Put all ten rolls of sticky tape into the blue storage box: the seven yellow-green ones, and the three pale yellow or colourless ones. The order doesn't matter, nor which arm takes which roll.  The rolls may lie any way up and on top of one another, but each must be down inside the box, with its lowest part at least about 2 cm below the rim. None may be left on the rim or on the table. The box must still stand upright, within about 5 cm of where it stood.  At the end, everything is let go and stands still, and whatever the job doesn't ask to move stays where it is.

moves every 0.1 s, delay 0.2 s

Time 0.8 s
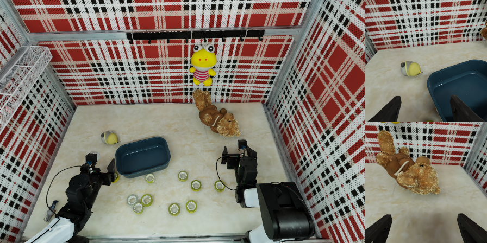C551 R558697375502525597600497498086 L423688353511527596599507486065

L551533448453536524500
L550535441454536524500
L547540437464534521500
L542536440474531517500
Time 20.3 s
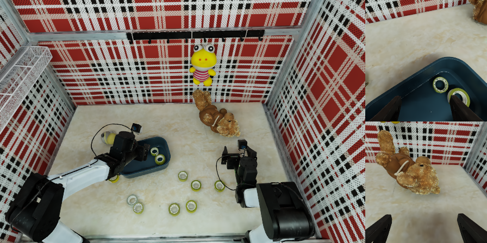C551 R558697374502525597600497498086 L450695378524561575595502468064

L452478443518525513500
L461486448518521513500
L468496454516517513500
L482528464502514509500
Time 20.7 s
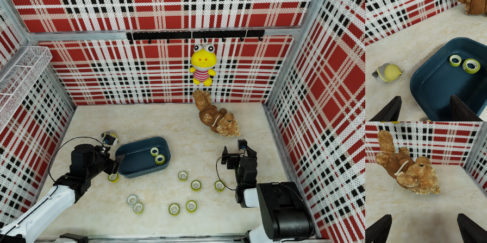C551 R558697374502525597600497498086 L428686362530552580588518455064

L491555471489512505500
L501567480479510500500
L504566484476508497500
L506550488480506496500
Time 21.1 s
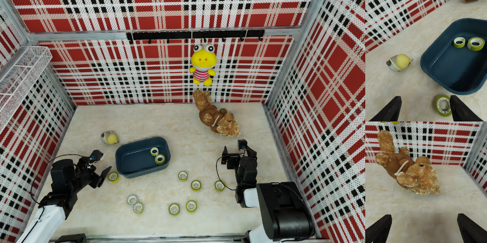C551 R558697374502525597600497498086 L418694353531553579582527449064

L506533491486504496500
L506514495494503497500
L506504497498503498500
L506497499501503498500
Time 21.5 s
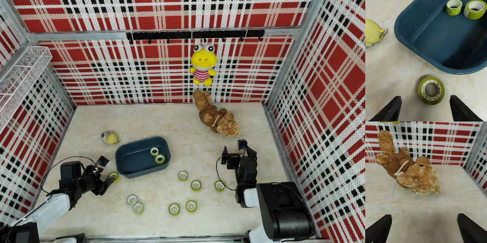C551 R558697374502525597600497498086 L418712349535570563581512442064

L506496499501503498500
L506496499501503498500
L506496499501503498500
L505496499501502498500
L504496499
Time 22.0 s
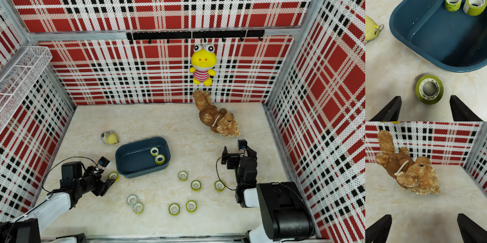C551 R558697374502525597600497498086 L418713349535571561580511441064

L503497500
L501497500
L500498500
hold
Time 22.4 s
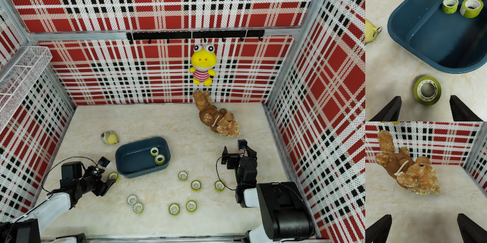C551 R558697374502525597600497498086 L419713349537570561580510440064

hold
hold
hold
L501508503496501499500
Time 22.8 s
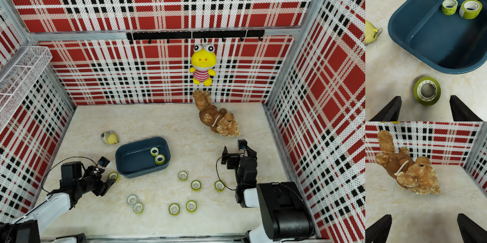C551 R558697374502525597600497498086 L419712349537570561579510440064

L503517506491501499500
L504523508489502499500
L505526506488502499500
L505522503490502499500
L504519503492501500500
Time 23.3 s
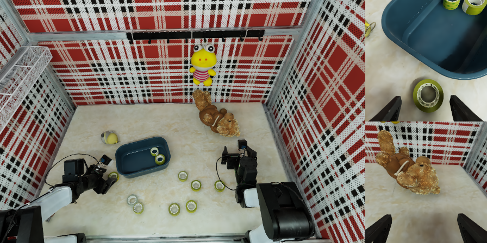C551 R558697374502525597600497498086 L419716351539574556579505439064

L502513501494501500500
L501509499496500500500
L500507498
L500506498
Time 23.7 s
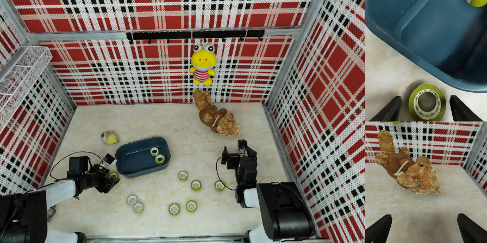C551 R558697374502525597600497498086 L420720352540577550578500437064

L500506498
L500506498
L500506498
L500504499
L500502499
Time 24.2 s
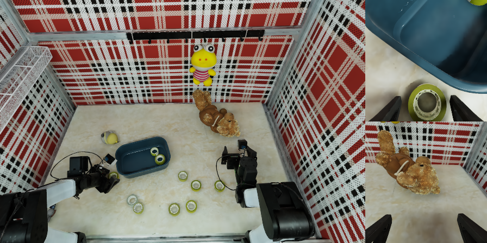C551 R558697374502525597600497498086 L420721352540577549578499437064

hold
hold
hold
L499501500500500501463
L499501500500500500463
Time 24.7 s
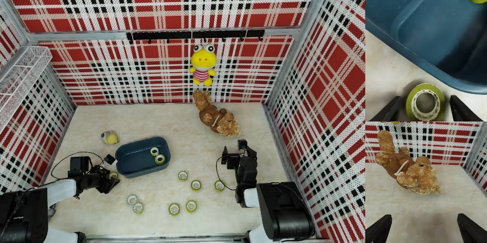C551 R558697374502525597600497498086 L421722352541578548578498437064

L499500500500500500480
L499500500500500500481
L494490494504498501481
L490481489509496501481
L485462481519489502490
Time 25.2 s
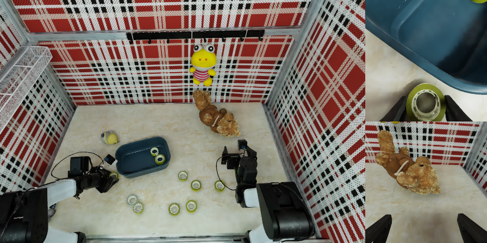C551 R558697374502525597600497498086 L421722352540578548578499437047

L480449478526482503490
L490442491525480500490
L499441507521481496490
L519454529507482490490
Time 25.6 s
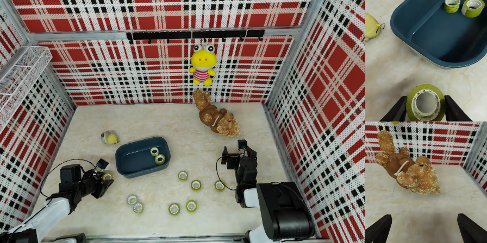C551 R558697374502525597600497498086 L417709346532566567583513447047

L534462546498481486490
L543466563495477484490
L543470570496471483490
L537493566495468486490
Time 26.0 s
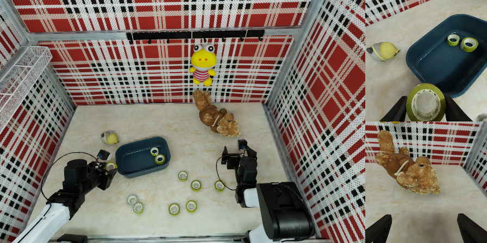C551 R558697374502525597600497498086 L427696354529560574590510457047

L533513562494466489490
L519537546492473496490
L509548531491480500490
L499543519493487502490
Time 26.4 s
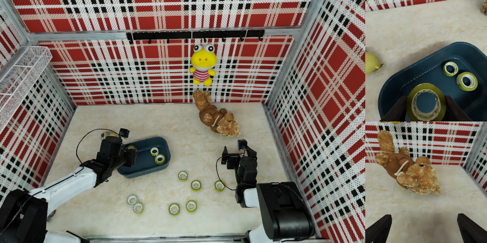C551 R558697374502525597600497498086 L444700373518568571597497478047

L497536515495491503490
L498523512498495502490
L499515511499496502490
L499504510502497501490
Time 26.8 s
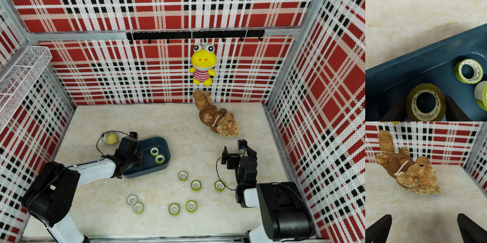C551 R558697374502525597600497498086 L445717377507578562599499489047

L499498510503498500490
L497497507503498500490
L498497507503498500490
L499497506503498500490
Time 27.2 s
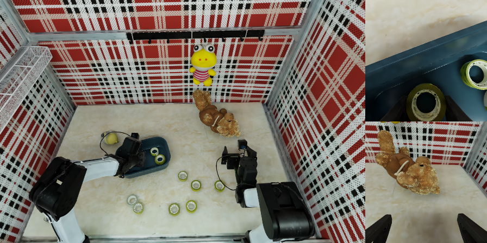C551 R558697374502525597600497498086 L445721378506580560600500490047

L499497506503498500490
L498496506503498500490
L499497505
L499497503
L500498502
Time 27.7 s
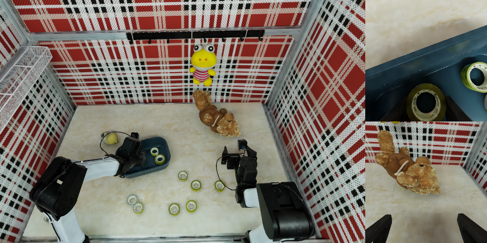C551 R558697374502525597600497498086 L445720379505579562600500491047

hold
hold
hold
hold
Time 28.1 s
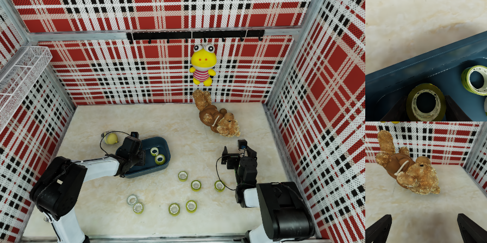C551 R558697374502525597600497498086 L445720379505578563600500492047

hold
L500500499499500500519
L500499499499500500519
L501487499502501499515
L500478498505501498500
L506456494506504497500
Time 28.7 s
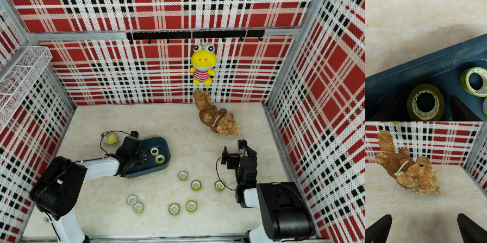C551 R558697374502525597600497498086 L445719380505577563600500492064

L512436491508508497500
L530441480502516500500
L548455471496524503500
L566476459487533508500
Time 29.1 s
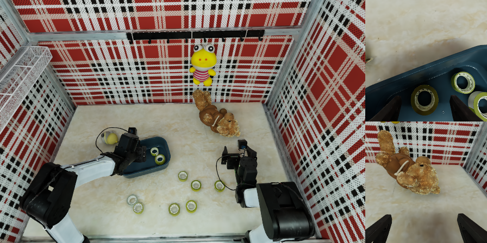C551 R558697374502525597600497498086 L447707380508573568600498490064

L571491449480538512500
L572496444478540514500
L570505442477540516500
L564523440477536516500
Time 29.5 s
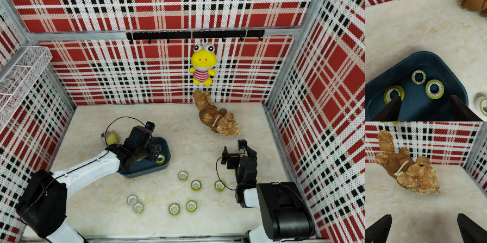C551 R558697374502525597600497498086 L469693373525576560592500461064

L560534440479532516500
L541549450481524515500
L526557461483517514500
L508551475487510512500
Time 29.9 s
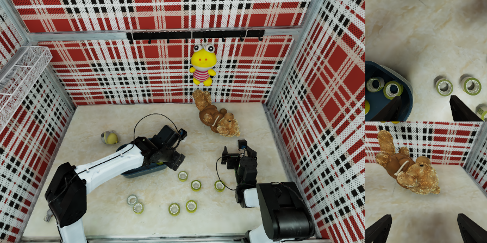C551 R558697374502525597600497498086 L494696360532587537573502432064

L499539486490505509500
L497520491493504505500
L499506493496503502500
L500501494497503501500
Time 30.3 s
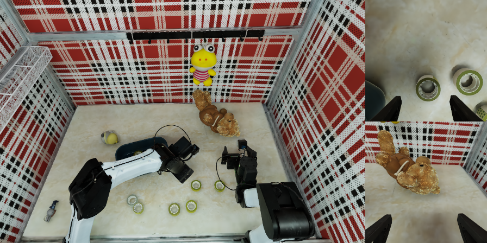C551 R558697374502525597600497498086 L499712353524594524567502425064

L499502493497503501500
L498503493497503501500
L497503493496503502500
L497503493497503502500
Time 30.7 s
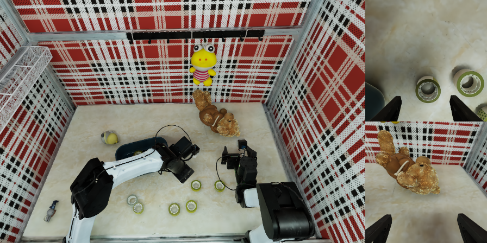C551 R558697374502525597600497498086 L500712353524594523566502425064

L498503495497502501500
L499503497
L499502498
L500502499
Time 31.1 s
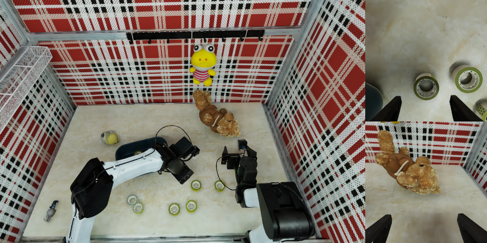C551 R558697374502525597600497498086 L499712351523595521565501424064

hold
hold
hold
hold
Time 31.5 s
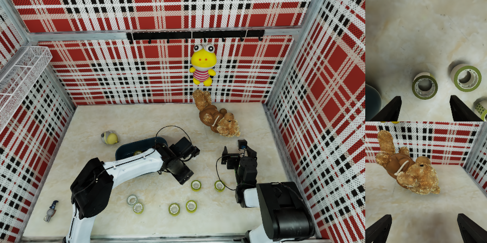C551 R558697374502525597600497498086 L499712351523595519564500423064

hold
L500509501499500502500
L500518501498500503500
L500524502497499504500
L501523502498499504500
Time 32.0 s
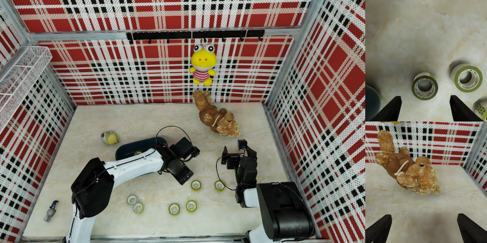C551 R558697374502525597600497498086 L499714351523596519564500423064

L502516503499499502500
L503510504500499501500
L503504505
L504500505
